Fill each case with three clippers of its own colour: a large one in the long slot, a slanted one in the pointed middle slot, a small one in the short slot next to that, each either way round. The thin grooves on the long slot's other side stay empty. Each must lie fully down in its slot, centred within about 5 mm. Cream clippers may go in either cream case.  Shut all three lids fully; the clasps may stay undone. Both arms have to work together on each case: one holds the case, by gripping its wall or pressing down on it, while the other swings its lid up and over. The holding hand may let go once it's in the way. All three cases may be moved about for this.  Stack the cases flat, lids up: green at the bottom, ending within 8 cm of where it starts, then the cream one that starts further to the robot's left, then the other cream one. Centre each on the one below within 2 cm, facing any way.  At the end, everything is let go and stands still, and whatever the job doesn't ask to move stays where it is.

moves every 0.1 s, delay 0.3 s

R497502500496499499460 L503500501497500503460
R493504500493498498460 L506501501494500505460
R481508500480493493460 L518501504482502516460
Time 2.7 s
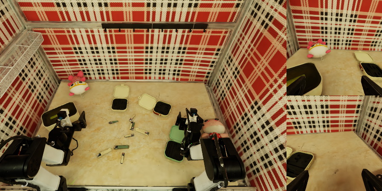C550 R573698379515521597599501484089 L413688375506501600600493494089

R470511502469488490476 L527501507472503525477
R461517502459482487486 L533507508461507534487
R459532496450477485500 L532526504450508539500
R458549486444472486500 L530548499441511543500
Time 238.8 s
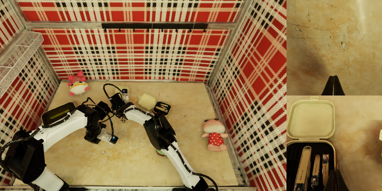C550 R481721411504570572600499495002 L449704343499600499463498407000

R499498500
R499496499
R501481499
R502467498
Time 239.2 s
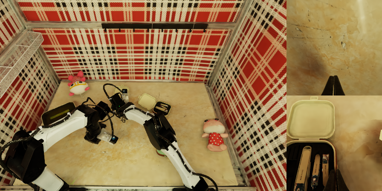C550 R481721411504570571600499495002 L449704343499600499463498407000

R512458490501494501499
R521450482502489502499
R532452472503482503499
R537454472506478506499
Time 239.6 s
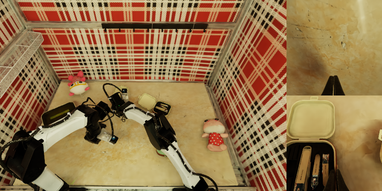C550 R481720410504572569600498496002 L449704343499600499463498407000

R537461475508475508499
R533466476509473509499
R528469475510471509499
R526469473510470509499
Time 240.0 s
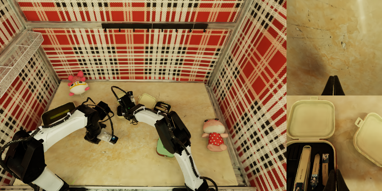C550 R494715397495577564599495513002 L449704343499600499463498407000

R526469471510469509499
R526469471510468509499
R527471468509468508499 L505501501499500497500
R527475465509467508499 L509502502498500495500
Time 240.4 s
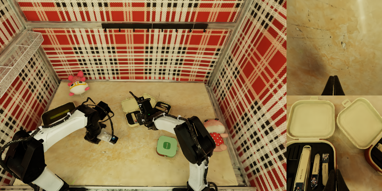C550 R510714386478577559593499536002 L449704343499600499463498407000

R527479461508466507499 L528505506494500484500
R528484456506465506499 L545507509490500473500
R528488452504465505499 L560508513487500464500
R528491447503464505499 L569508513486501458500
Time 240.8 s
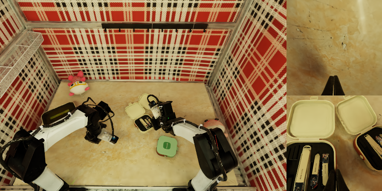C550 R524710377460574554582502558002 L450704343500600498463498407000

R527496443502464505499 L574505513486501454500
R525500440500463506499 L577503513486501452500
R515504446500468507499 L575499514487501452500
R505503455500473508499 L574496515487501453500
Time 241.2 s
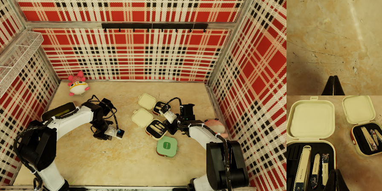C550 R538707368447572545565500576002 L464709347528595484465495407000

R493500469501480508499 L558491512490500462500
R488496479501487509499 L543487508493500470500
R487492486501492509499 L526483504496500479500
R488491489500495509499 L517484501498501486500
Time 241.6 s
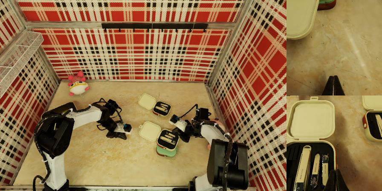C550 R549711356439574530545500590002 L484715350561574472463495407000

R488492490499497508499 L510490498498501491500
R489492491498498508499 L507493497498501494500
R489493491497498508499 L506494497497501495500
R491493491497499508499 L505495497497501495500
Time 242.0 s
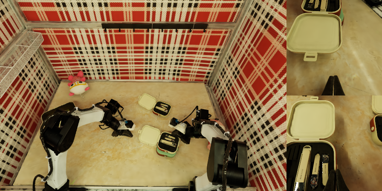C550 R548711355437573527537498593002 L490713353573561470464498407000

R492494493498499506499 L504496497498501496500
R495496496499499504499 L503498498499501497500
R497498497 L502499499
R499499499
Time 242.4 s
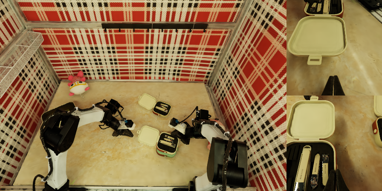C550 R546710353433570525536501593002 L491712352575559469463498407000

hold
hold
hold
hold
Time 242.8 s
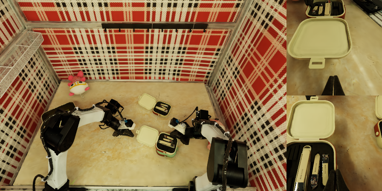C550 R545709353431568524535503594002 L492711352576556468463498407000

L501501499
L503501498
L511502494
L517503491
L518504489500498501500
L515506490499497502500
L507502495500497502500
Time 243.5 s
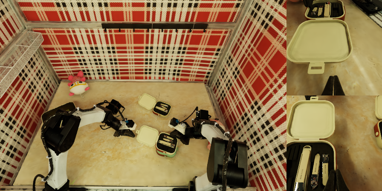C550 R545709353431568524535503594002 L495711351576556468462499408000

L502497502502497502500
R501503499 L500489503502497502500
R501504499 L500481502502498502500
R500507499 L504472501503498502500
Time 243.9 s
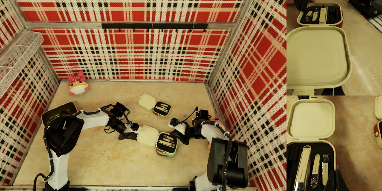C550 R545709353431568524535502594002 L500712347576555466461497408000

R500510500 L508462500504498501500
R500511501 L513457499505499501500
R501512501 L515456498505499501500
R501514501 L517461496504498503500
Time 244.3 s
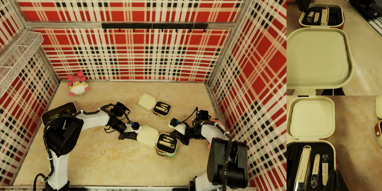C550 R545710352431568524535503594002 L500711347576556466463494407000

R500515499 L518466495504497504500
R500514499 L520469495504497505500
R500511500 L521470495504497506500
R501508501 L523473495505496506500
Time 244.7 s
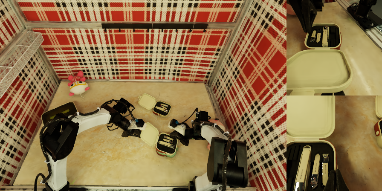C550 R545712352431568525535501594002 L507700345575556466461496408000

R501507500 L523477494504496506500
R500507499 L523486494504496506500
R500507499 L522491496503496506500
R500507499 L516498500503495505500
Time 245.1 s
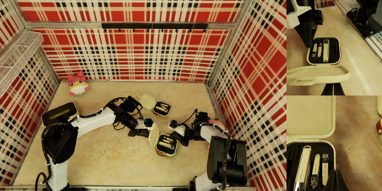C550 R545713352431568525535501594002 L515693341573560467460497408000

R500506499 L510504503502495505500
R500503499 L503506506502495504500
R500502499 L501504508502496503500
R505495498499501500514 L503502508503497502500
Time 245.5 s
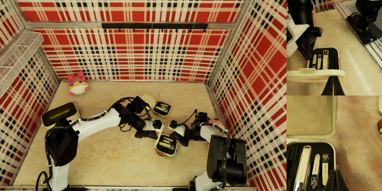C550 R545714352431568524535502594002 L523689337571562468460498408000

R509487496499500500511 L505501507503497502500
R513479498500500500508 L513504503504497502500
R515472502 L520508499504498502500
R510472515 L526514497504498501500
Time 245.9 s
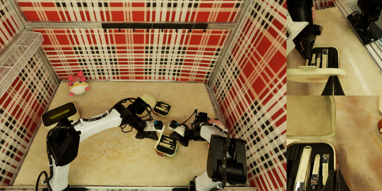C550 R545714352431568524536503593009 L523690337571563468462496408000

R504476524 L529518499504497501500
R500481529 L527520502504496500500
R500487530 L526519505505496499500
R499491520 L522519507505496499500
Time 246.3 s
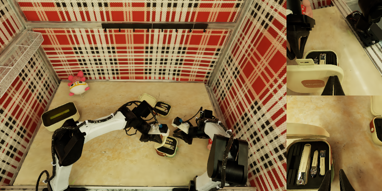C550 R549708355431568526537502593013 L529693334569564466461494408000

R499493512 L520520508506496498500
R500495504 L516521509506496498500
R500496502 L512522509505496498500
R500496502 L507520509505496499500
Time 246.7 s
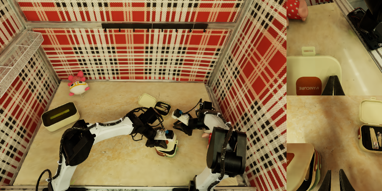C550 R550705364431567526535501594013 L535701331568565466461493408000

R500496502 L502520508504496500500
R500496503 L501515508504497501500
R500496503 L500510507504497501500
R501497502 L500507507504497501500
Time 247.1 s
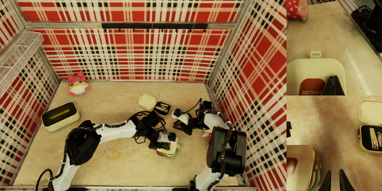C550 R550705364430567525536502593013 L539706331570564468461495408000

L500506507503497501500
L500506506503497501500
L499506506503497501500
L499506505503498501500
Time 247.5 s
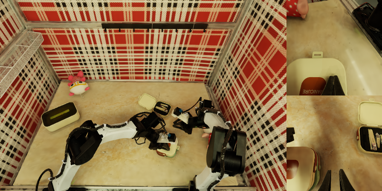C550 R549703364430567525536502593013 L539708331570564468462496408000

L499505503
L498504502
L498504501
L497504500
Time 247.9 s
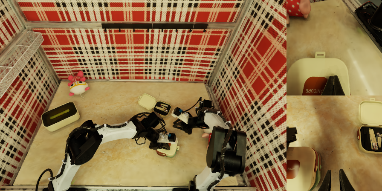C550 R549703364430567525536503593013 L540708332571564470463498407000

L497504500
L497504500
L497504500
L497504500
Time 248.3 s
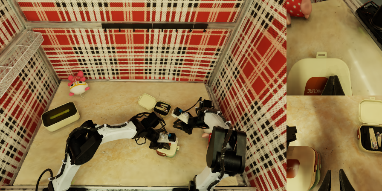C550 R550704364431568525536502593013 L540708333571564471463499407000

L497503500
L497503499
L497503499
L497503499
L498503499
L498503499
L498503499
L498503499
L498502499
L498502500
R497499506500501500512 L498498500
R493499512500501500512 L498493500
R481500533500503500507 L498488499
R471501551500505500500 L498482500
R464506567500508500500 L498466500
R464510574500510500500 L499449501
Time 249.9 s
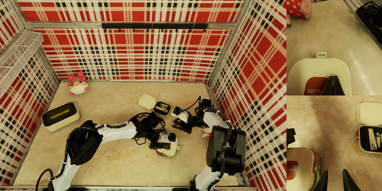C550 R548704366431568524536503593024 L540709333571564471463499407000

R473518562501511500500 L488436508500499497500
R482524548501510500500 L479424516502499492500
R493521527501508500500 L462427527503499487500
R498513518502505500500 L449437537504499484500
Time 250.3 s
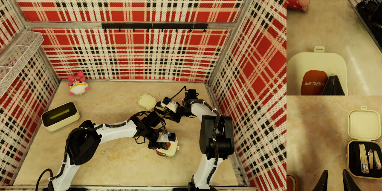C550 R536707385432569525538504592024 L537708332565570471465493406000

R501503512503503500500 L440454537502500484500
R501499509503502500500 L440466533502502484500
R501499506503502500500 L443467529502504483500
R501500505 L444464529504505482500
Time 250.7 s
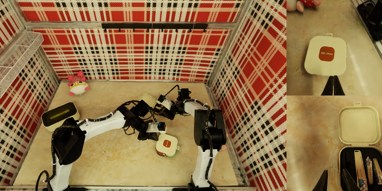C550 R533714392433569528543506590024 L521697342567570475472493404000

R501500504 L447460528505505481500
R501501503 L449461527506505482500
L466462518506506483500
L483462512507506484500
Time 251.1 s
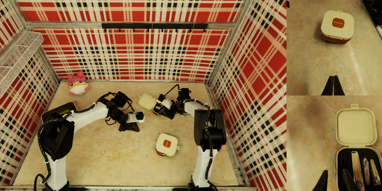C550 R533713394434568530544504590024 L497698355570568477478489403000

R500502498 L500465507507506485500
R500503497 L509469504506506486500
R500502497 L512470506506504487500
L513471507506503488500
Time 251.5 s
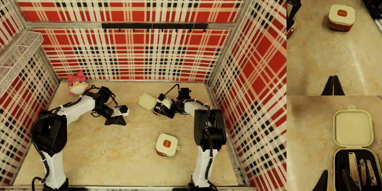C550 R533713395434568532545502589025 L482696361573565477478491403000

L513472508506503488500
L512472509506502488500
L511475507505502489500
L508483503503502492500
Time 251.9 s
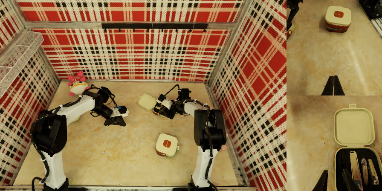C550 R533714394434568531545503589025 L482695360573563476475492404000

L506488502502501494500
L503492502502500497500
L501495501
L500497501
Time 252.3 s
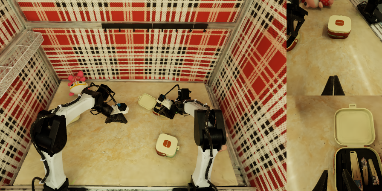C550 R533714394434568531545503589025 L484690362578558476473496404000

L500497500
L499498500
L499498500
L499498500
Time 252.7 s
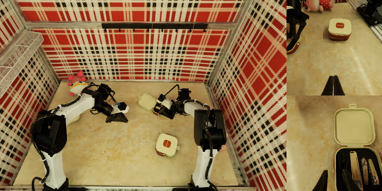C550 R533714394434568531545503589025 L485689362579557476472498404000

L499498499
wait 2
L499502500
L500503500
L500503500
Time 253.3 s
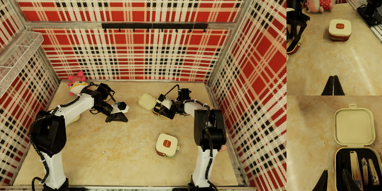C550 R533714394434568531545503589025 L485688362579557477473499404000

L499503500
L499503500
L499503500
R501500500 L500503500
R502501500 L499503500
R503506500 L499502500
R504511499499499499500 L499502500
R504514500
R504515501
R503516501
R503516501
